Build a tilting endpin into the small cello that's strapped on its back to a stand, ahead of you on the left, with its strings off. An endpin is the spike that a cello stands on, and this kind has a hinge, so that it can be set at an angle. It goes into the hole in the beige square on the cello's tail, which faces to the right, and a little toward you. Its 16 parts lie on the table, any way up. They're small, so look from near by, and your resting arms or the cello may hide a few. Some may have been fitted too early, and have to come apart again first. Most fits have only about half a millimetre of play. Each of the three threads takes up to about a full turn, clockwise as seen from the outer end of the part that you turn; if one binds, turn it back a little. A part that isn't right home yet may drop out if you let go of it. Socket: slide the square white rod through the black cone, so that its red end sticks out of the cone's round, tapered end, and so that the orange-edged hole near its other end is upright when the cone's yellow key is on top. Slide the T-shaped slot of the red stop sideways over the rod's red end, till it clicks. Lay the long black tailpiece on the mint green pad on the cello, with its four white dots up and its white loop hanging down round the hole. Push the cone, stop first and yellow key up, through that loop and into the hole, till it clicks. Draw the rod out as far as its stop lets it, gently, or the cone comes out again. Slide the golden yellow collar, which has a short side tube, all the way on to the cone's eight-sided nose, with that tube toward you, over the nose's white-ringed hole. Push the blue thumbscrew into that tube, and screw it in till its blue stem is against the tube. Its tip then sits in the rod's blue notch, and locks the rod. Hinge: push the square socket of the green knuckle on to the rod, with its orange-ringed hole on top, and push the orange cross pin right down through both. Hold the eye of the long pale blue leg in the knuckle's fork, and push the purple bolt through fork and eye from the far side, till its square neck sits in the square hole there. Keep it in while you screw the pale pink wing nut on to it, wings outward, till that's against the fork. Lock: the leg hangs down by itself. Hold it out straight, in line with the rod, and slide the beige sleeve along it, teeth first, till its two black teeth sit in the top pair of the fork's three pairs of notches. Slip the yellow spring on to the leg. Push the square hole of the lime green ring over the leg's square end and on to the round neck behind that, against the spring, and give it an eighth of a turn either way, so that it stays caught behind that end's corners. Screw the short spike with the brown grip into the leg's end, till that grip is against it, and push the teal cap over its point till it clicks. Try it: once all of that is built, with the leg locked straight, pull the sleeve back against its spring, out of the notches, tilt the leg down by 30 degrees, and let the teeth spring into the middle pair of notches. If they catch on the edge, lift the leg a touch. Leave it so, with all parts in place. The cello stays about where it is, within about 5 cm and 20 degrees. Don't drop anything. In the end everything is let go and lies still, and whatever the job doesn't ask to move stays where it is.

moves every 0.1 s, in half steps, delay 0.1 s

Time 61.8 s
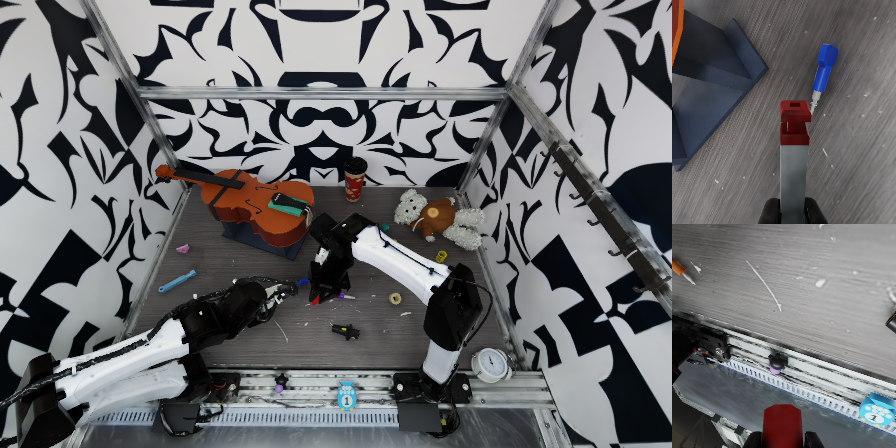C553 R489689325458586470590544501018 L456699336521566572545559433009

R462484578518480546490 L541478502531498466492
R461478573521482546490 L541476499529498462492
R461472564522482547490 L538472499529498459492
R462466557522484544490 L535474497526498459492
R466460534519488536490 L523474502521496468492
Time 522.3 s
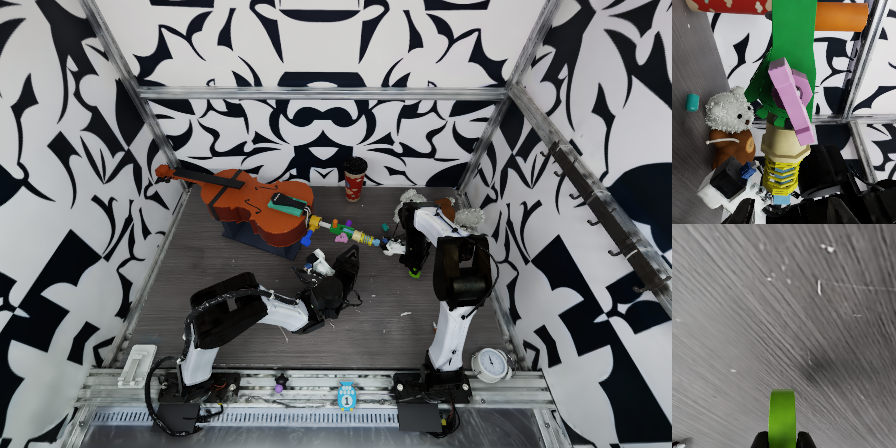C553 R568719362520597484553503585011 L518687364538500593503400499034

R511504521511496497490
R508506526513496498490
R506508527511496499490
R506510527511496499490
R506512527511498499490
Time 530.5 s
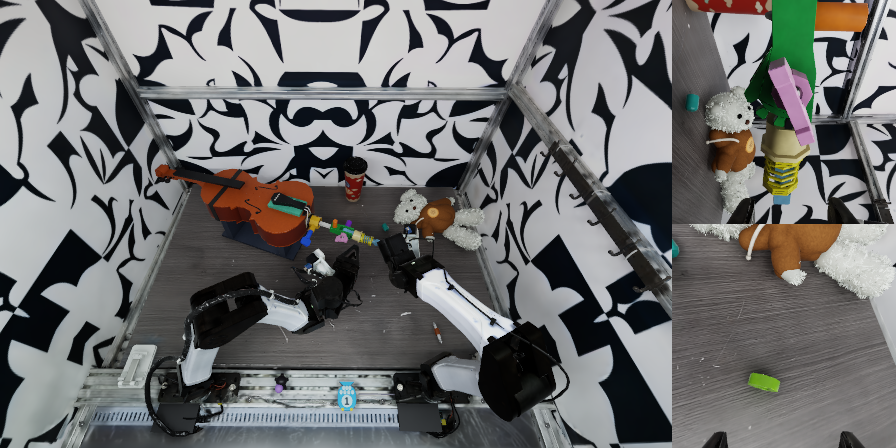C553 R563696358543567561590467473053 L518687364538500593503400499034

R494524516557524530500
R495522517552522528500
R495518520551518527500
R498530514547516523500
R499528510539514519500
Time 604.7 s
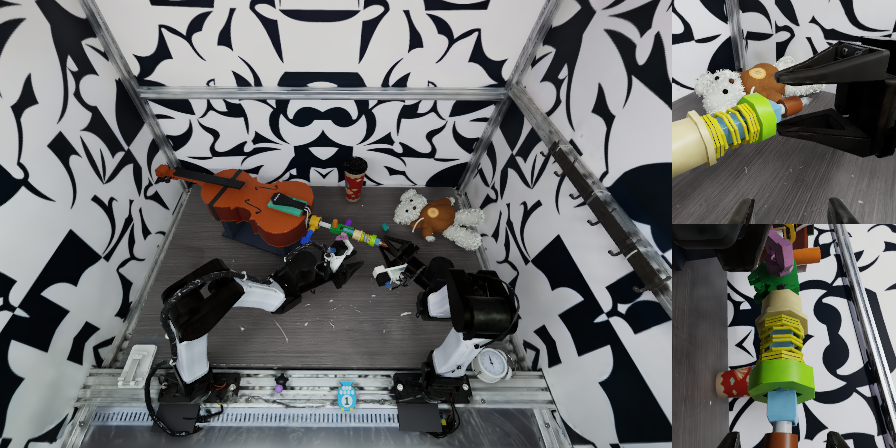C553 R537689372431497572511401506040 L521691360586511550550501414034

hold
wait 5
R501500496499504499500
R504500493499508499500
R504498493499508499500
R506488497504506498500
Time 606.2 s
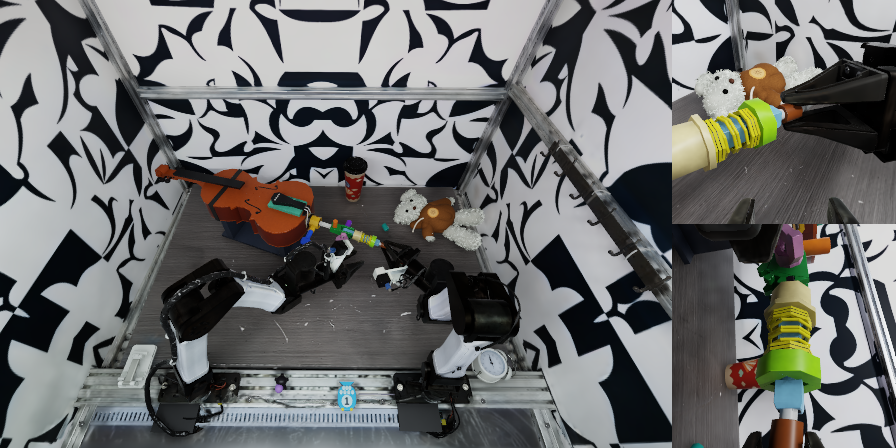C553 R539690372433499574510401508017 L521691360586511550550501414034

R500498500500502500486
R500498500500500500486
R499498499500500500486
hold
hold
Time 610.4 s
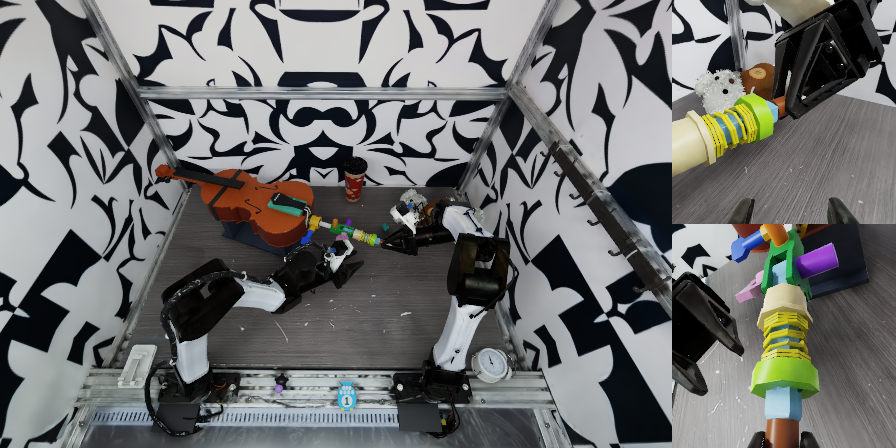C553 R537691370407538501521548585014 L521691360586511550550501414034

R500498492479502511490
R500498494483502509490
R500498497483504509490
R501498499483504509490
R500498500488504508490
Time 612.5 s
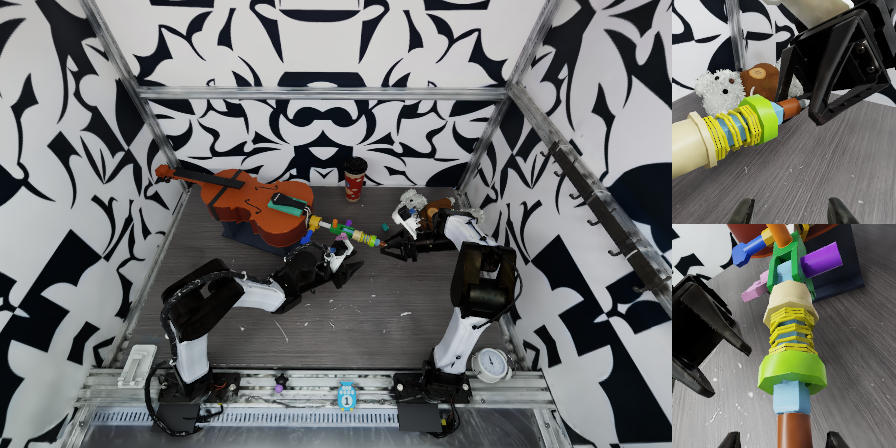C553 R537691367408537510526541587040 L521691360586511550550501414034

R501498520562506476500
R500494521565506475500
R500490524565506475500
R500488524565508475500
R500486527568508475500
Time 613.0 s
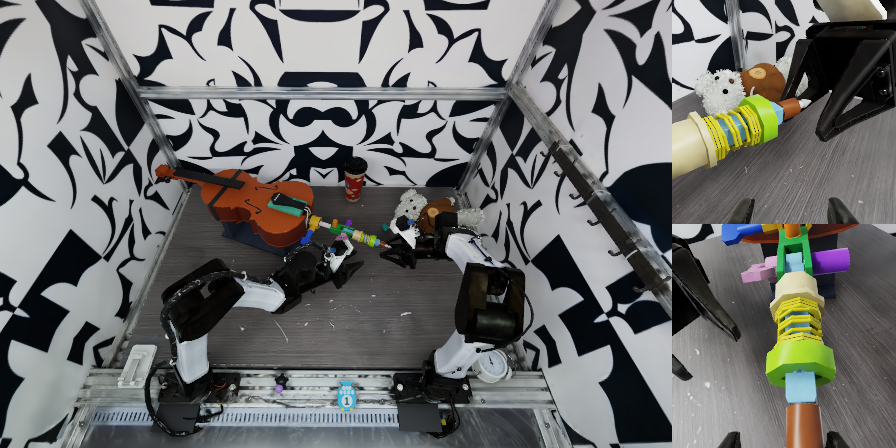C553 R537692367413542525532510594040 L521691360586511550550501414034

R501484525568508475500
R501480528570508477500
R501478528570508477500
R501476528570508477500
R501472528572508476500
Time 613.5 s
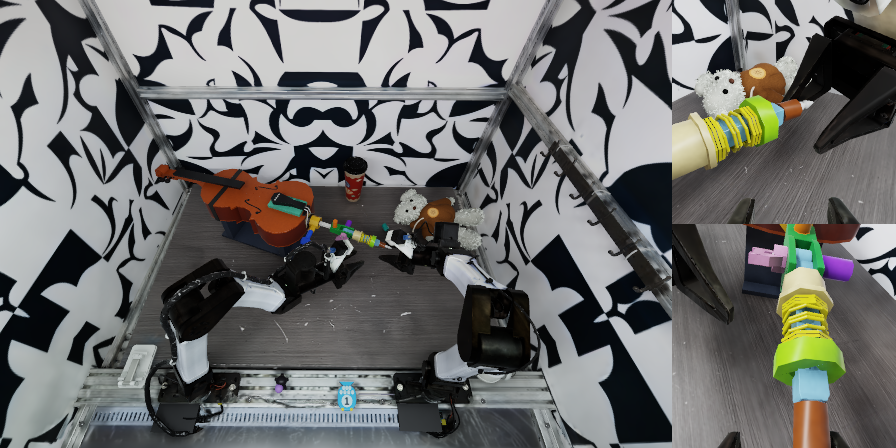C553 R537694367418541540533476591040 L521691360586511550550501414034

R501470528572508476500
R501468525575508476500
R501464525575508476500
R501462523577510478500
R501458523578510476500
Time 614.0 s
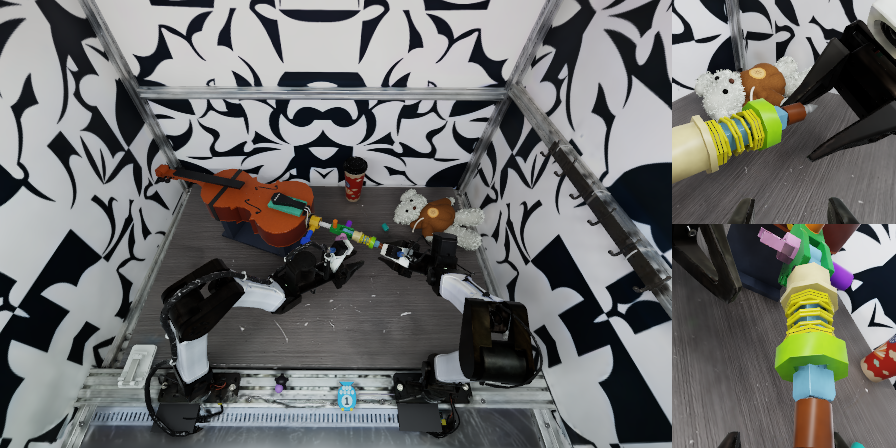C553 R537696368424536554531446578040 L521691360586511550550501414034

R503456521578510476500
R503450521564508483500
R501450520548506489500
R499454516535504494500
R499462513525504496500
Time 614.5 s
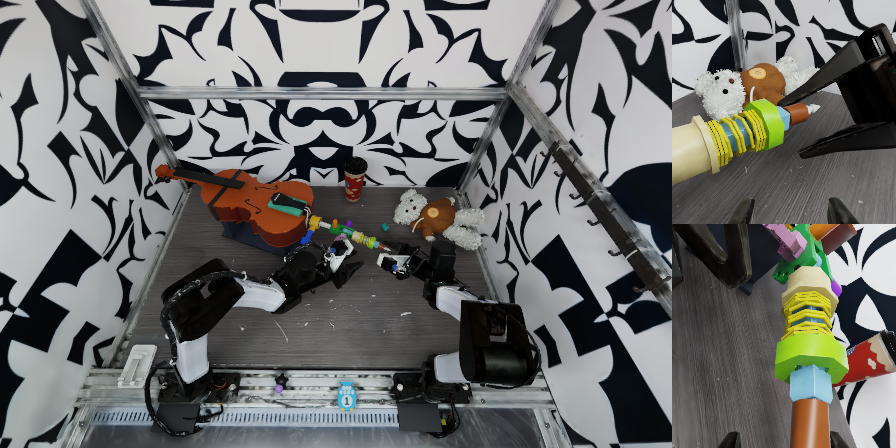C553 R538695369428527564525424560040 L521691360586511550550501414034

R499468510521504497500
R498472509518504498500
R499474507518504498500
R500478506514504499500
R502482504511504499500
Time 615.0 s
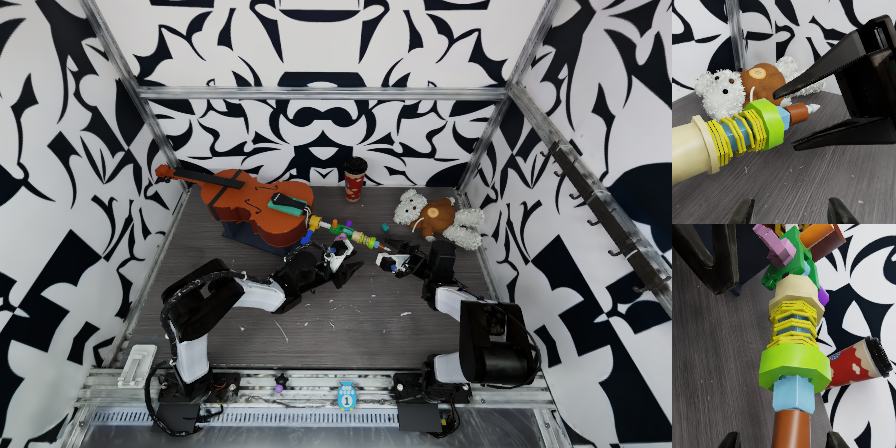C553 R537693370429524566525420555040 L521691360586511550550501414034

R500484503507502501500
R500490500
hold
hold
R501504499
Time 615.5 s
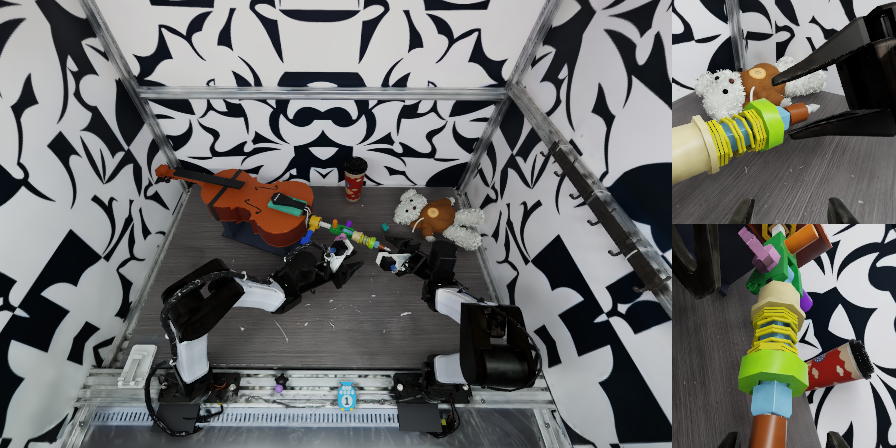C553 R537690371430520568525417550040 L521691360586511550550501414034

R501504499
R501504499
R501504499
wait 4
R499504499
R499504499
R499502499
hold
R497502494499504499500
R494502489501508499500
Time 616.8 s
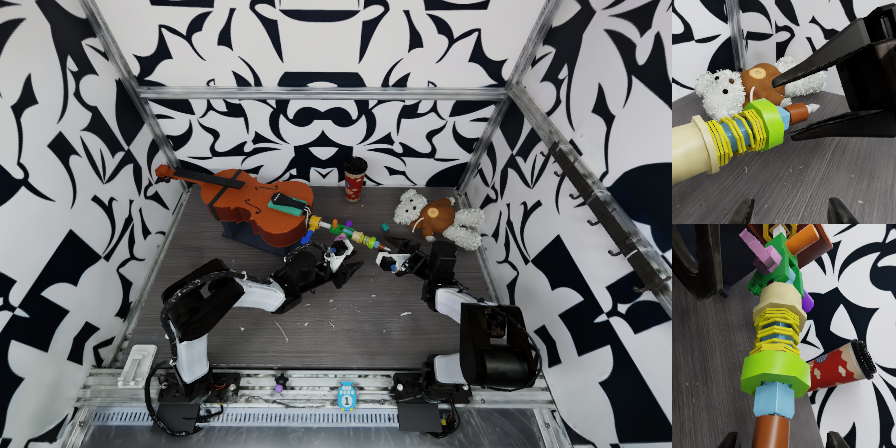C553 R537690371430521568525418551040 L521691360586511550550501414034

R495500488503512497500
R495496493504512498500
R502490504506512497500
R506490508506510497500
R506488508507508498500
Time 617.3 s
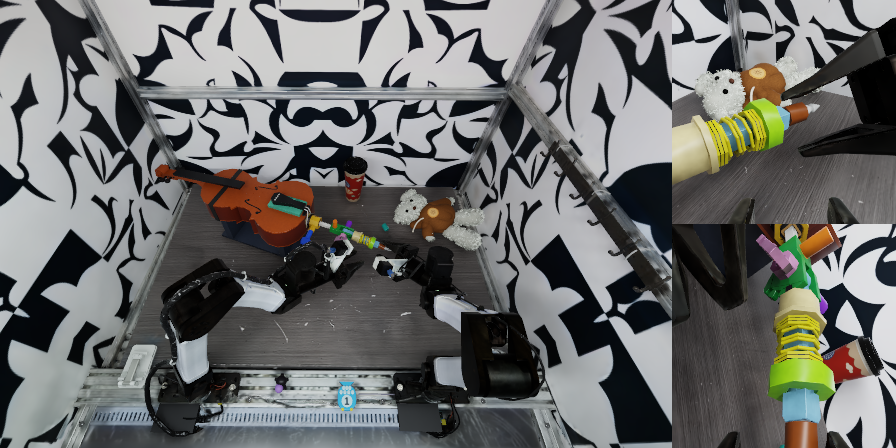C553 R536692368432522570526419552040 L521691360586511550550501414034

R503490506506506500500
R503490506506506500461
R500488506506504500461
R502490504504502498482
R499498501500500500486
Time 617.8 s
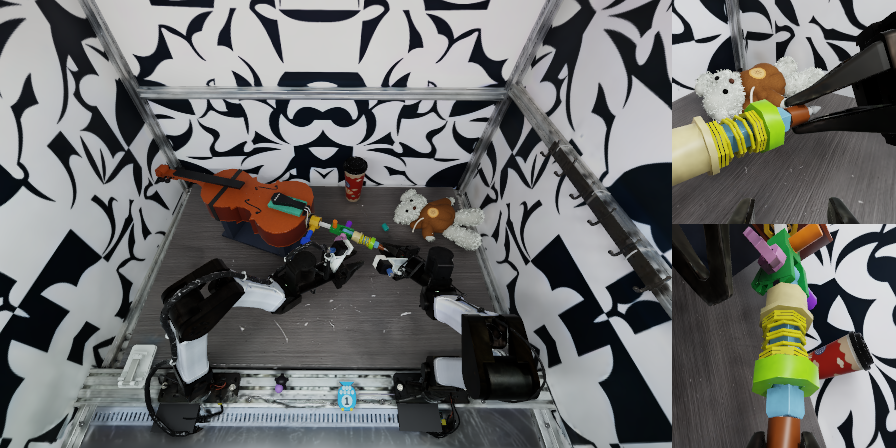C553 R537691369434521572527417549015 L521691360586511550550501414034

R497498500500498500486
R497498500500498500487
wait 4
R496496499486496504490
R493494496471494506490
R493494496460492512490
R493498493453490517490
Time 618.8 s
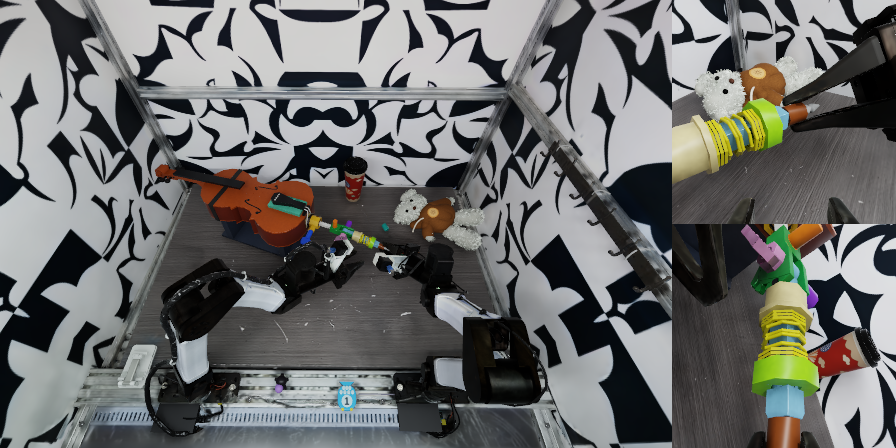C553 R537690369435526571528421554015 L521691360586511550550501414034

R491504489449490521490
R489504488449490524490
R489506488447490525490
R489508488446488527490
R489506488446488527490
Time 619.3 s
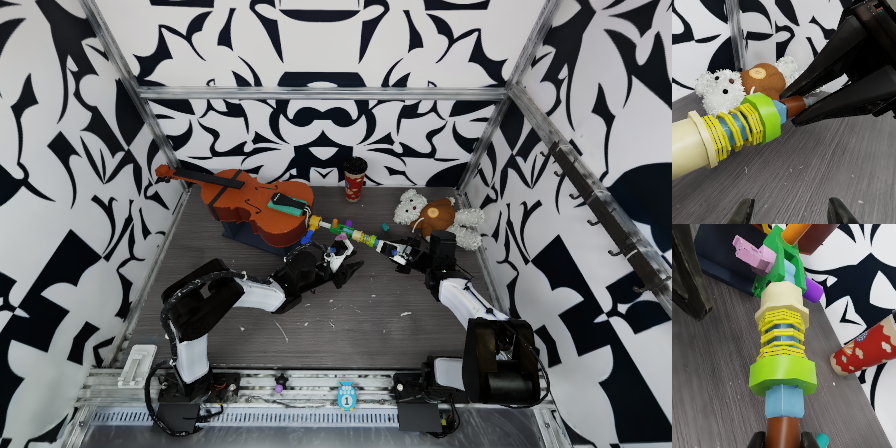C553 R537690369430538561534442574014 L521691360586511550550501414034

R488504486445488528490
R489506485445490528490
R489508485442490528490
R488510484442490528490
R488510484441492530490
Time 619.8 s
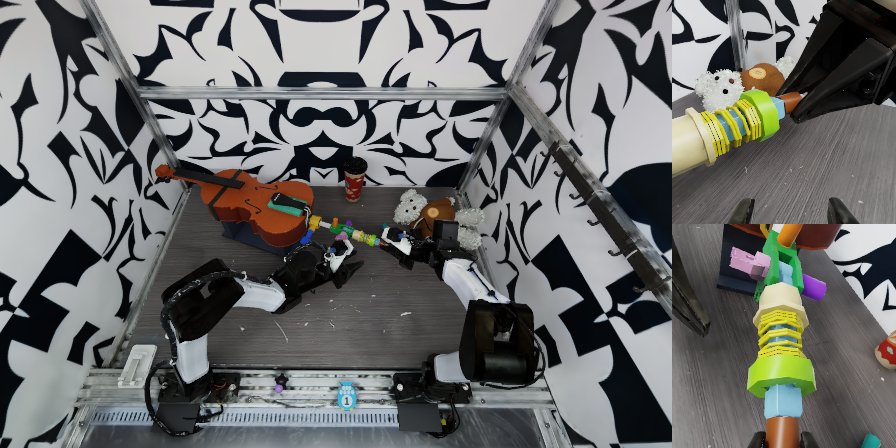C553 R537689370423544547536469588014 L521691360586511550550501414034

R489510482439492529490
R489508482438494530490
R500500500500500500490
R500500500500500500490
hold
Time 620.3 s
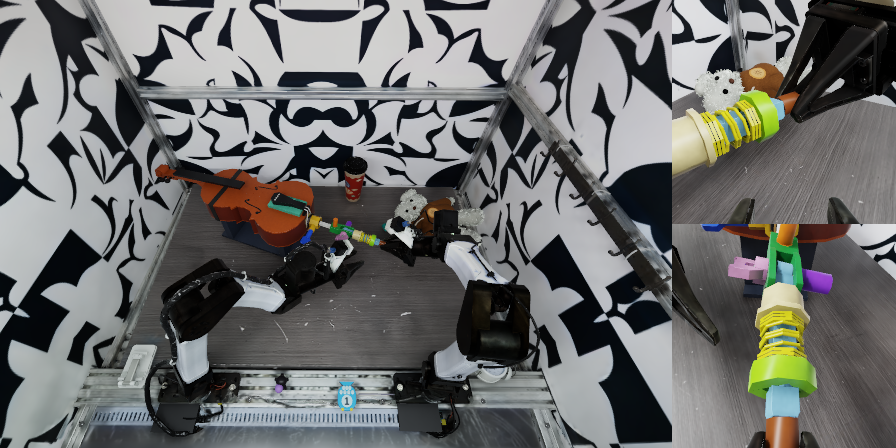C553 R537690369419547536535489593014 L521691360586511550550501414034

hold
hold
R499500501497500503527
R499500501497500503527
R499500501497500503521
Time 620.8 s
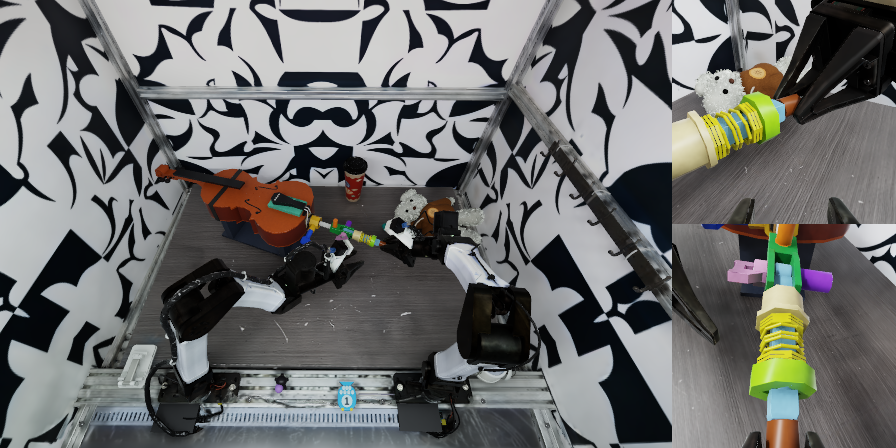C553 R537689369420547537535488593029 L521691360586511550550501414034

hold
R499504499
hold
hold
hold
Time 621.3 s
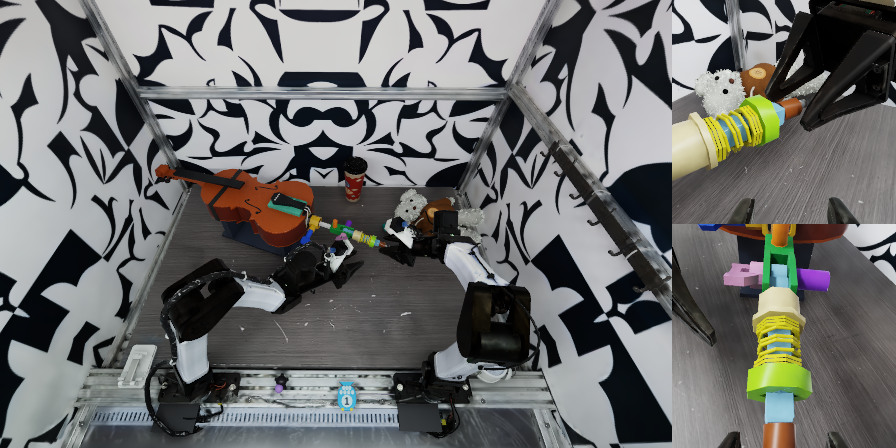C553 R537689370419547536536489593040 L521691360586511550550501414034

R522490488
R546478476
R567466477498502496500
R577460478498504493500
R558468501491512489500
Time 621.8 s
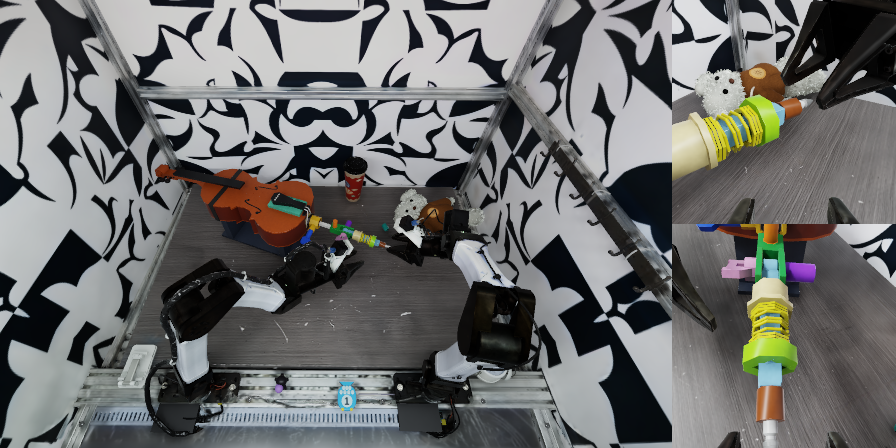C553 R544686369420547538538490592040 L521691360586511550550501414034

R541486521482520487500
R529508548478532486500
R529524569477542484500
R528540582481548485500
R533546592488552489500
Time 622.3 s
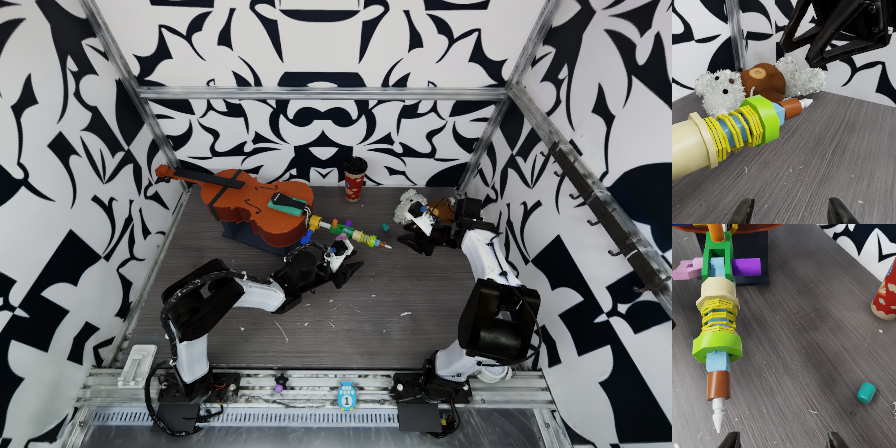C553 R550683376428554544549494587040 L521691360586511550550501414034

R532540580495546490500
R532550575498546493500
R529562572500544497500
R528564568501542499500
R526570567506544500500
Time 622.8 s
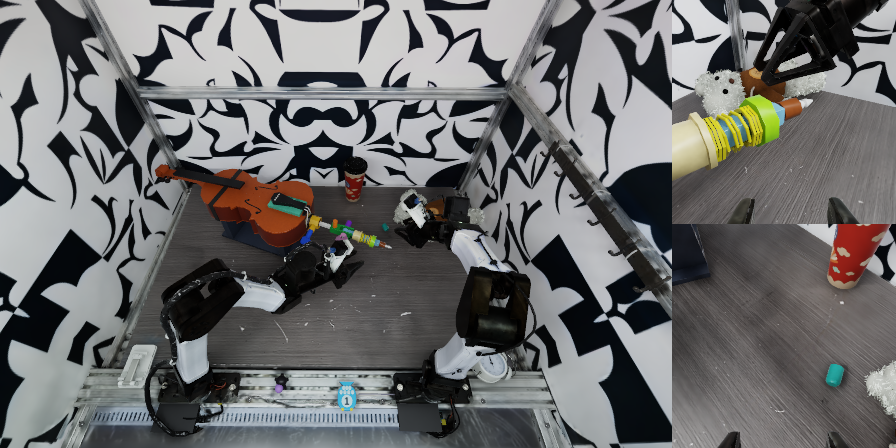C553 R553692389441558556568499573040 L521691360586511550550501414034

R526568564510546501500
R523560558513542501500
R521558560514542505500
R521550560517542505500
R518544554519540506500
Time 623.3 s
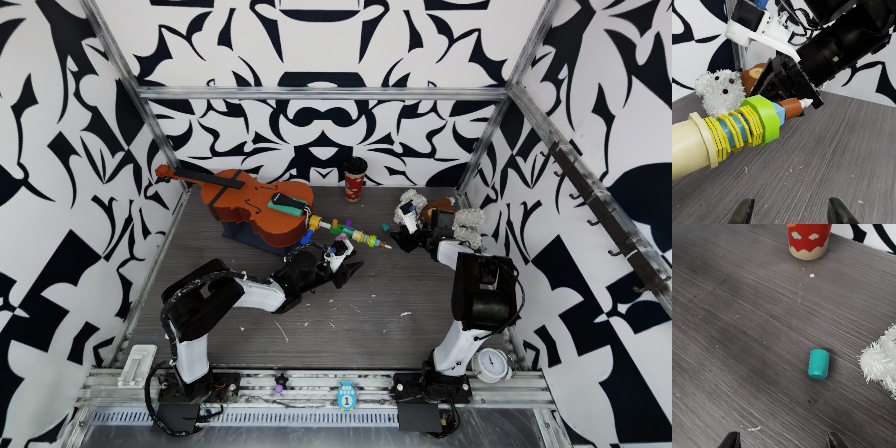C553 R553708396451557566582503557040 L521691360586511550550501414034

R518524543517532502500
R516512542517524499500
R515502543517520496500
R512508538514516496500
R510512533511514497500
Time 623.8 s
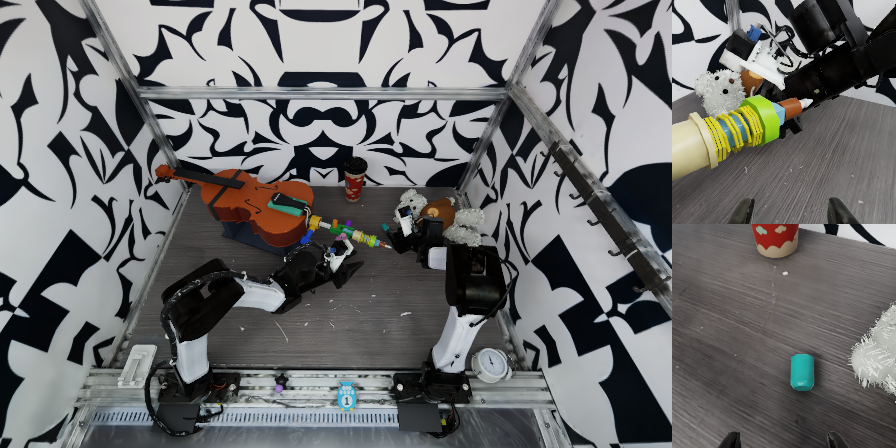C553 R553717402457553573588505547040 L521691360586511550550501414034

R512504532511512497500
R512498532512512495500
R512494532512512495500
R510494531512512495500
R510498531511510494500
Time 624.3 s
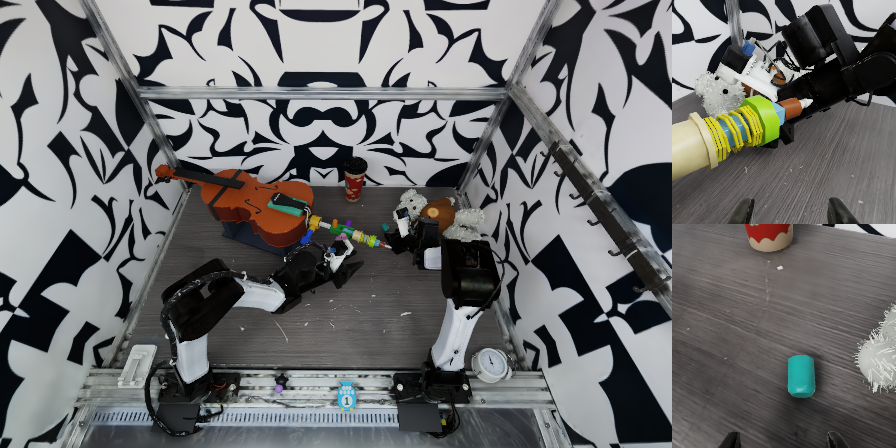C553 R552721404459552575589506545040 L521691360586511550550501414034

R511494526511510494500
R514490523511510494500
R515486519511510494500
R516486518510508495500
R515488516508508494500
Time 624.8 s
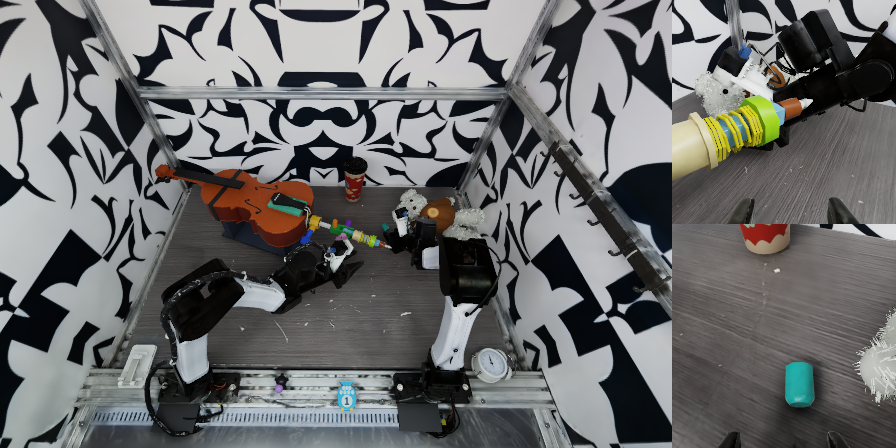C553 R552721405459551576589506544040 L521691360586511550550501414034

R514490515508508494500
R514490515507508495500
R509494511506506497500
R505496507
hold
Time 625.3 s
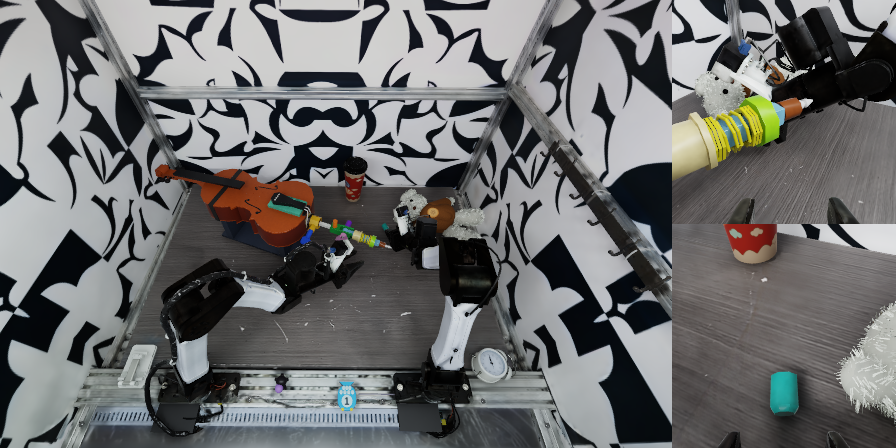C553 R553720407463549579591502541040 L521691360586511550550501414034

hold
hold
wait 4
R492514509499498499496
R488526519500496497500
R487526521
